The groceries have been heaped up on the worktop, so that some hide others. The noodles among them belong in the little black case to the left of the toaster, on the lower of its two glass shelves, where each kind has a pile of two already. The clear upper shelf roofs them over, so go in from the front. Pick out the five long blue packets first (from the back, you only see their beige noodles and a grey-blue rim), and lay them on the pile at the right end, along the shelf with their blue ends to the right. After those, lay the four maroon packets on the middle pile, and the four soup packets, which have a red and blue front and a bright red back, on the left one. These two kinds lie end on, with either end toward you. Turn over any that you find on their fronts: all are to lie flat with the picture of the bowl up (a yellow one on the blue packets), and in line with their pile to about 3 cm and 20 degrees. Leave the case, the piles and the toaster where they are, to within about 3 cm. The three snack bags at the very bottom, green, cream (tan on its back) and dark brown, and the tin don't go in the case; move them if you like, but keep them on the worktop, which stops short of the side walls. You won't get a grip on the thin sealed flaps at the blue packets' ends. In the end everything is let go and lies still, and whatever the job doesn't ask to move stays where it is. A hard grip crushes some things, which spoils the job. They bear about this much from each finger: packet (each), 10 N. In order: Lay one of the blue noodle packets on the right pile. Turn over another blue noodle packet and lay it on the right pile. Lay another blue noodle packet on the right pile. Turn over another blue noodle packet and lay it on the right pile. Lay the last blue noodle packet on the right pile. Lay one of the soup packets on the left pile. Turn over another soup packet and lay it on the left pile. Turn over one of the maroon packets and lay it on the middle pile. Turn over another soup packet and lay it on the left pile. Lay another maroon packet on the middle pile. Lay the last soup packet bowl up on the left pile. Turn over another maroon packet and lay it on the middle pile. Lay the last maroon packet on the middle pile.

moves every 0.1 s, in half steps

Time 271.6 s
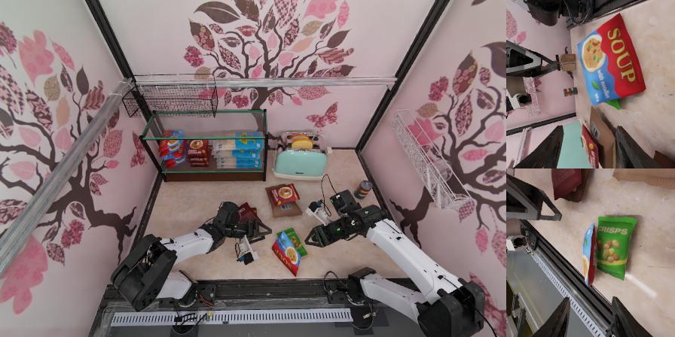C550 R547686321439579497571556543047 L510695329591540504460591498058

R494500500
R494500500
R496500501
hold
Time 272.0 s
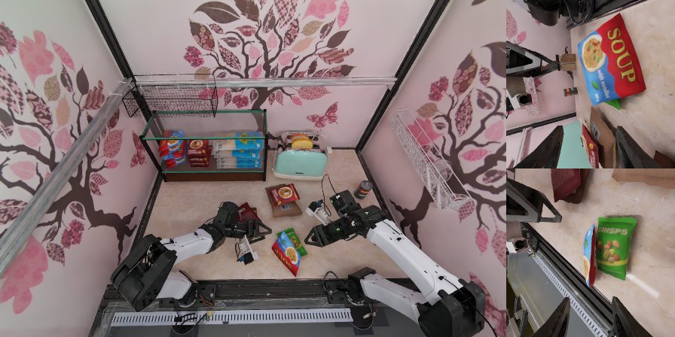C550 R547686321439579498571556542047 L510695329591540504460591498058

hold
hold
hold
hold
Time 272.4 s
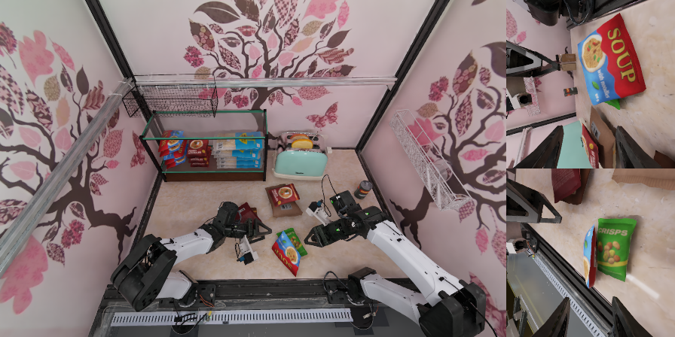C550 R547686321439579498571556542047 L510695329591540504460591498058

hold
R494514506503500500500
R488528514506500500500
R486536514506500500500
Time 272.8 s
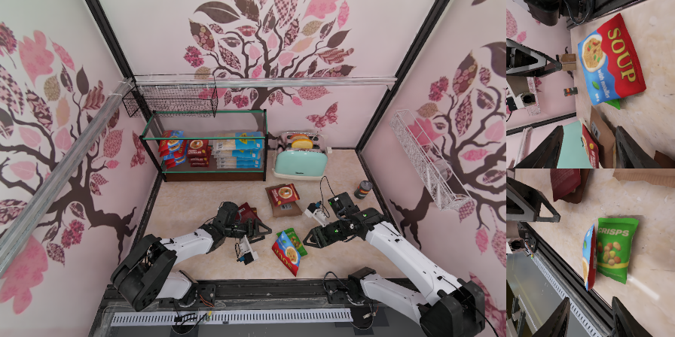C550 R546689321438579498571557543047 L510695329591540504460591498058

R484534515507502499500
R481534512507502499500
R481536507507504499500
R480536502507506499500
